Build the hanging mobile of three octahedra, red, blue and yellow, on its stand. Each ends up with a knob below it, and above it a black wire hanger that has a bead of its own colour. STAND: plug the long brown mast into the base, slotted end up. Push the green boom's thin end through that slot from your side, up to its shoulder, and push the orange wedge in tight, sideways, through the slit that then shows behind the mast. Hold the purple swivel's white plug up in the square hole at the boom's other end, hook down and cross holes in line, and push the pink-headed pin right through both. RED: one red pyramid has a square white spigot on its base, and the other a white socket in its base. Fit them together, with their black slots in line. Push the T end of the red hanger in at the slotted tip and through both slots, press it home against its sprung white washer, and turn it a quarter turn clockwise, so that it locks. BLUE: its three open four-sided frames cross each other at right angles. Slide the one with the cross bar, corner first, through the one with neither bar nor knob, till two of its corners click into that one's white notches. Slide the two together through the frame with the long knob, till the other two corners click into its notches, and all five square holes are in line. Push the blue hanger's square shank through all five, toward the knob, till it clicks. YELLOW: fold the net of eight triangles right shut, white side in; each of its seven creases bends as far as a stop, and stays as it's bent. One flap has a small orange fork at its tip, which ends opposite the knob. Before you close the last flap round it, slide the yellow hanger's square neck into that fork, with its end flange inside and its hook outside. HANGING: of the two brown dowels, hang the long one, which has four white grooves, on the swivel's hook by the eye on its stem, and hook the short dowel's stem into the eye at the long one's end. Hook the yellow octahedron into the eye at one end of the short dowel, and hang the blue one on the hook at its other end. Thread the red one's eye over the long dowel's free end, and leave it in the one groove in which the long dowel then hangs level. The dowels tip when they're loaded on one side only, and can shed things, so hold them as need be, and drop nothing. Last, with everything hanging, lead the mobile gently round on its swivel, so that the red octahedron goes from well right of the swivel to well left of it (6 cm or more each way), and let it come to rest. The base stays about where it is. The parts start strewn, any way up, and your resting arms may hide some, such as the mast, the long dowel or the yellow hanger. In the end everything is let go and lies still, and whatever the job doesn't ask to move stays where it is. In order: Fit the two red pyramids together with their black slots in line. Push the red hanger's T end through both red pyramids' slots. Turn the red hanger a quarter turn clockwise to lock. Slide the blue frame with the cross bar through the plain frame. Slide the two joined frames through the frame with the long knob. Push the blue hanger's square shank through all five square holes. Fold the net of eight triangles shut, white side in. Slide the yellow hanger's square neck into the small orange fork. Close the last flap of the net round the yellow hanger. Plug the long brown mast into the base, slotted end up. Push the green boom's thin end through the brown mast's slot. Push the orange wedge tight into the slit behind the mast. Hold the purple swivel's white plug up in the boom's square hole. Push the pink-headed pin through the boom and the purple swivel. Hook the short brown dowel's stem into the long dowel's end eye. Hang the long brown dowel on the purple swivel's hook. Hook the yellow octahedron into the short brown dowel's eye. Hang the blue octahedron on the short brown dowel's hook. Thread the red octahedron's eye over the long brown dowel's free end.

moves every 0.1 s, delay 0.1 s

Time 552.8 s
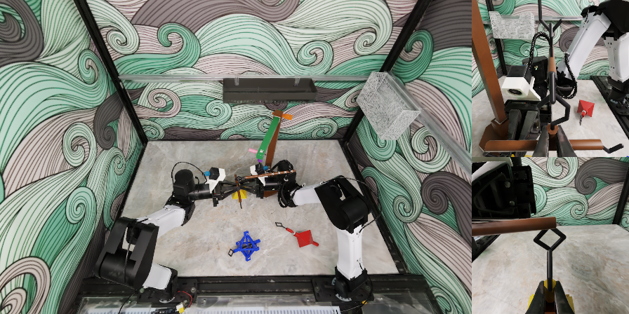C549 R501677371400504498498504600010 L503658356599501514514501401010

R496488499
R496488500
R497488500
R497488500
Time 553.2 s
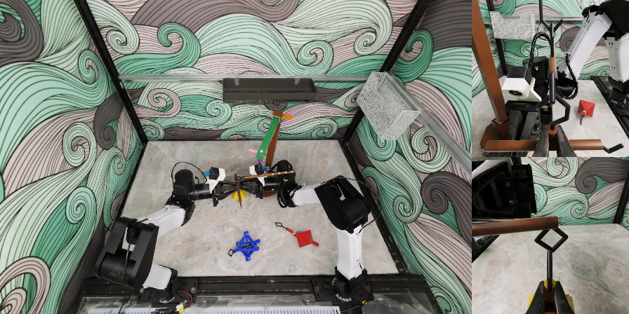C549 R501678371400505498498504600010 L503658356599501514514501401010

R497488500 L501500498
R498489499 L501501498
R498490499 L501501498
R498490499 L502501497
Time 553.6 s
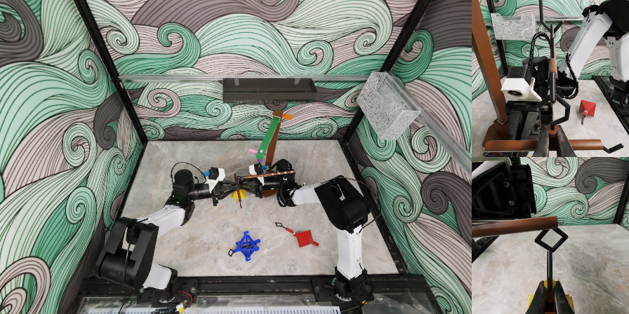C549 R500677371400505497498504600010 L502657357599501515515502401010

R499491499 L502501497
R499491499 L502502498
R499492500 L501502498
R500493500 L501502498497502501491
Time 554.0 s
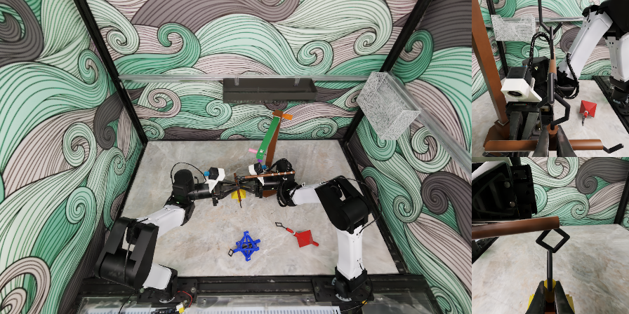C549 R500677371400505497497504600010 L502657357599500515515503401010

R500494500 L501503498497502501491
R500495500 L501503498497501501491
R500496500 L501504497497501501491
R500496500 L501504497497501501491
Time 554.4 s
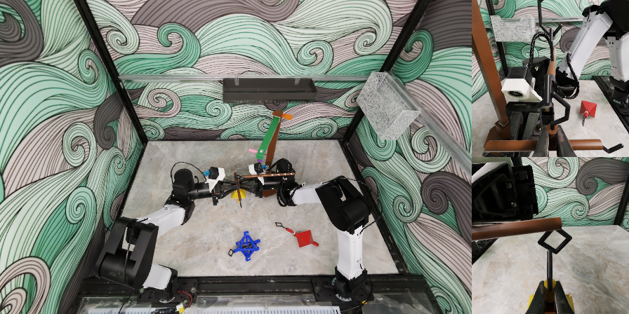C549 R500676371400505497497504600010 L502657357599500515515504401010

R500496500 L501504497497501501491
R500496501 L501504498497501501491
R500496501 L501504498497501500491
R500496501 L501504498497501500491
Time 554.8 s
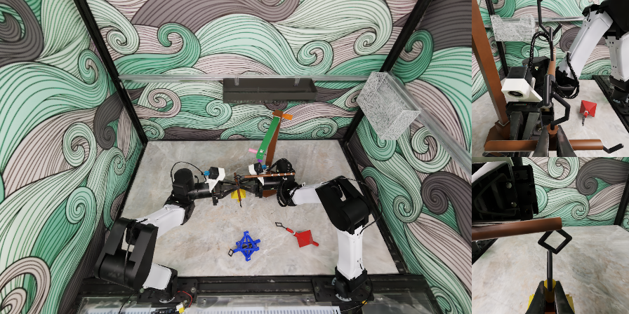C549 R500676371400505497497504600010 L502657357599501515514504401010

R500497501 L501504498497501500491
R500497501 L501504498497501500491
R500497501 L501504498
R500497501 L501504498
R500497501 L501504498
R504498501 L501504498
R507499502 L501504498
R508499502 L501505498497501500491
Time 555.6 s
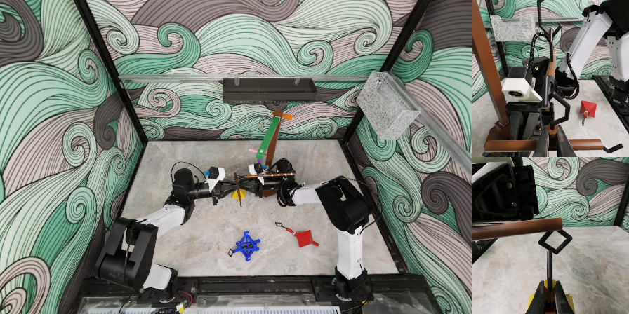C549 R500676371400504497497503600010 L502656357599500514514504401010

R510499502 L500505498497501501491
R512500503 L500505499497501501491
R513500503 L500505499496500501491
R513500502 L500505499497500500491
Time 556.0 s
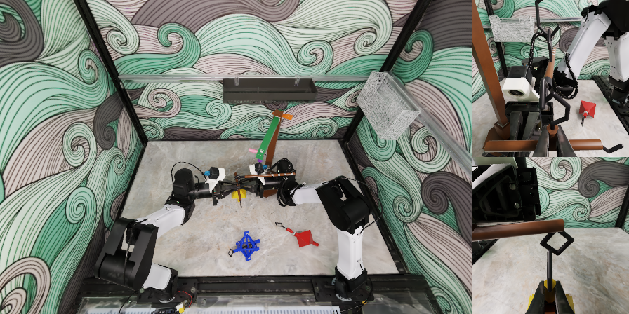C549 R500675370400504495495502600010 L503656356599500514514504401010

R514501503 L499505499
R513502504499503500492 L499505500497500500491
R512505504498504499492 L499506500496500501491
R511507505497504499492 L499507500496500501491
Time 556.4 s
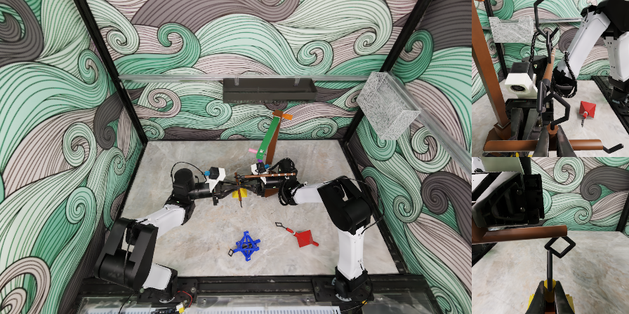C549 R501673370400502493493499600010 L503656356599500514514504401010

R510508505496504499492 L499506500496500501491
R510508505497504499492 L499506500497500501491
R510508505496504499492 L499505500497500501491
R509508506496504498492 L499505500
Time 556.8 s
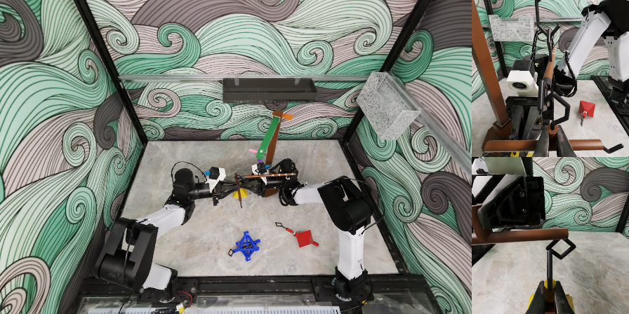C549 R502672370400501494494497600010 L503657356599501512512501401010

R505513502494502497492 L497498505503497499491
R502518498492500496492 L496492509507495498491
R501525497490499495492 L495485512512494498491
R500526497490498495492 L496486511512494498491
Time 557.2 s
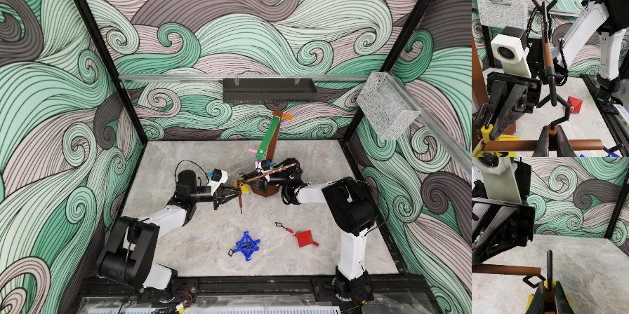C549 R504668371400499498498493600010 L504661353600504507508491401010

R500523498491499496492 L496487511511494498491
R500519499493499497492 L497487509510495498491
R500515499495499497492 L498489506508497498491
R500509499497499498492 L499492503506499499491
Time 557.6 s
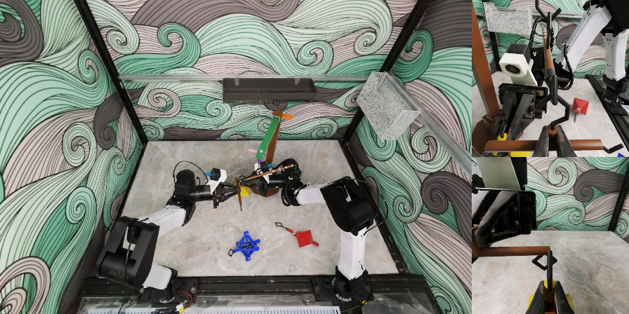C549 R504673371400502498498500600010 L503660355599503511512496401010

R500502499 L499494501503500499491
L500496500
L500497500
L501498500
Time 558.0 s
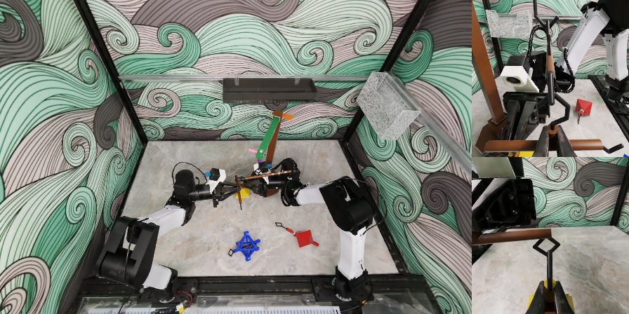C549 R504675371400504498498503600010 L503658355599501512512500401010

L501498500
hold
hold
hold
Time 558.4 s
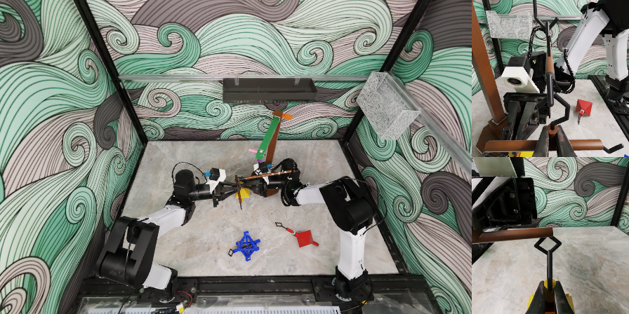C549 R504675371400504498498502600010 L503658355599501512512501401010

hold
hold
hold
R498498499
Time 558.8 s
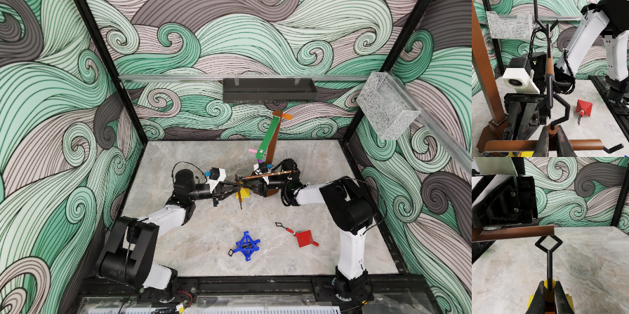C549 R504675371400504498498502600010 L503658356599501512512500401010

R497496498
R495495498
R494495499499500500492
R494495500
R492495500
R493495500
R494494500
R495494501
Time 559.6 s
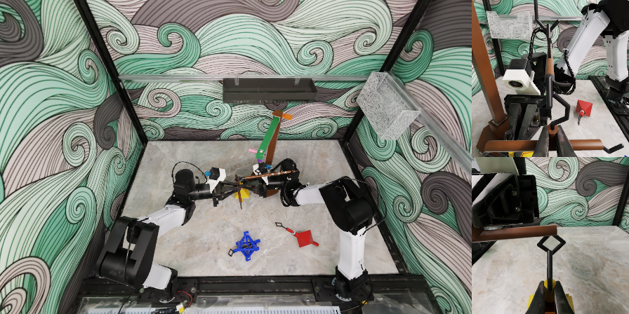C549 R503675370400504497497503600010 L503658356599501512512500401010

R495494502
R495494502
R496494502
R497495501
R499497501
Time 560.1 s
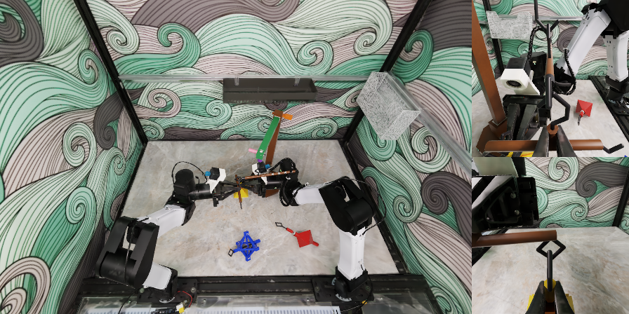C549 R502674370400504497497503600010 L503658356599501512512500401010

R500498500
R500498500
R500498500
R500498500
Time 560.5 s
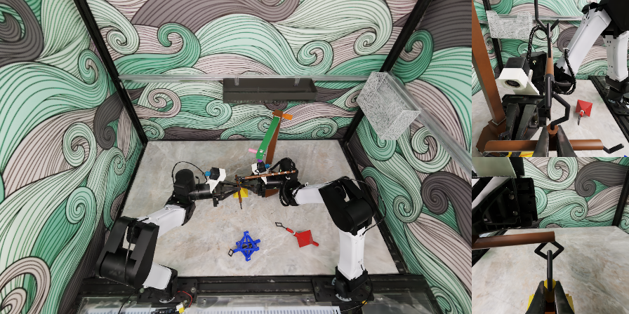C549 R502674371400504498498503600010 L503658356599501512512500401010

R500498500
R500498500
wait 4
R498499499
R497499499
R495499499
R494499499
R494501500
R495504500
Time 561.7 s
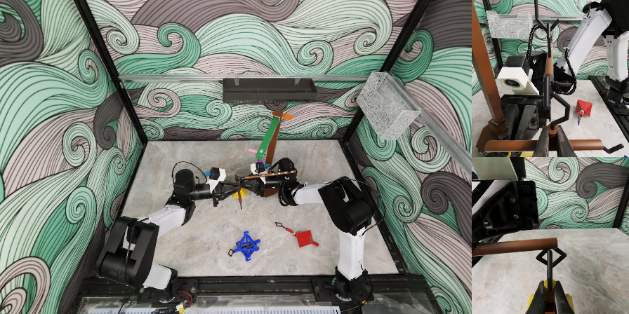C549 R501673370400504497497503600010 L503658356599501512512500401010

R495506500
R494507500
R494509499
R494511499
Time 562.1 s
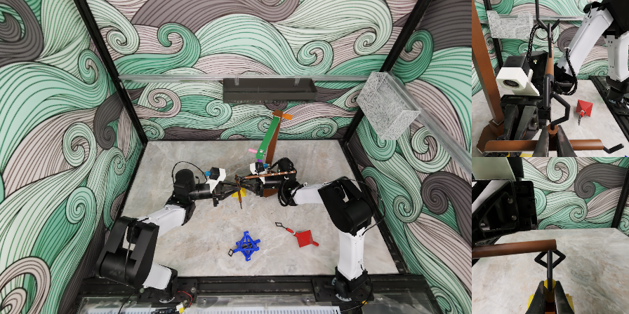C549 R500673371400504499499502600010 L503658356599501513513500401010

R494513498
R495513499
R497511499
R498509500
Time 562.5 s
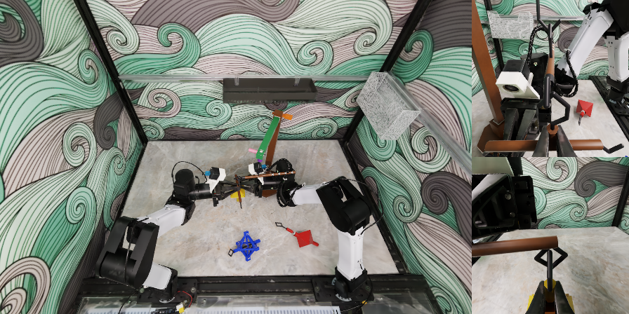C549 R499675371400504499499503600010 L503658356599501513513500401010

R498508500
R498508500
R498508500
R499508500
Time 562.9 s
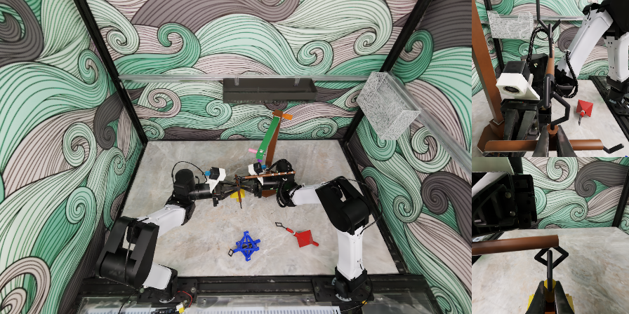C549 R499675370400504498498503600010 L503658356599501513513500401010

R500505500
hold
hold
hold
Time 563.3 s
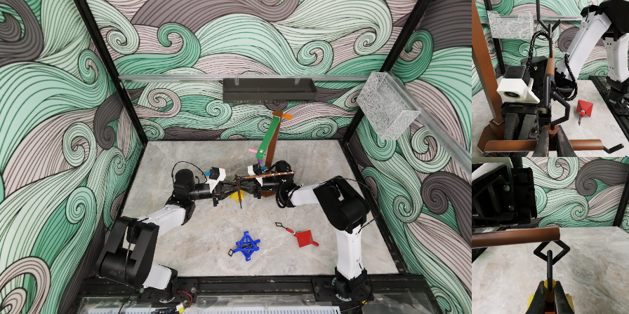C549 R498677370400504498498502600010 L503658356599501513513500401010

hold
hold
R501501500500500500524
R501501500500500500524
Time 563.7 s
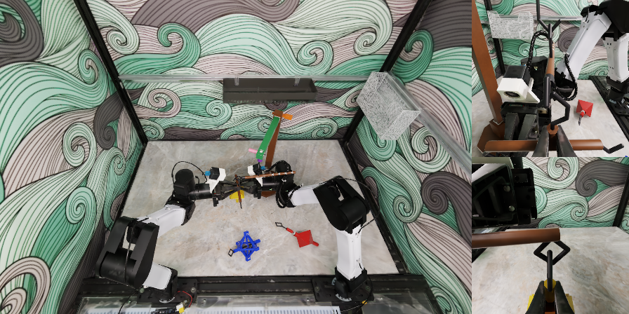C549 R498676370400503498498502600012 L503658356599501513513500401010

R501501500499500500518
R501502500
R501502500
R501502500
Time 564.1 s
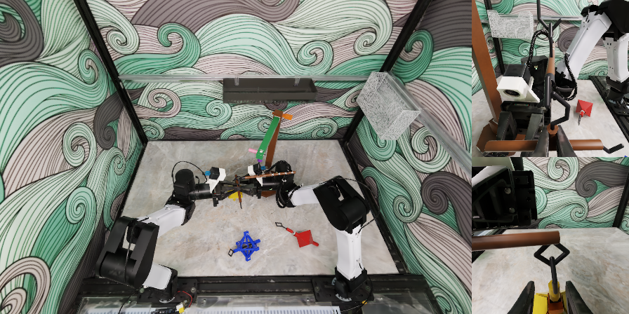C549 R498676370400503498498502600032 L503658356599501513513499401010

R500502500
R500502500
R508502501
R516502502501500499500
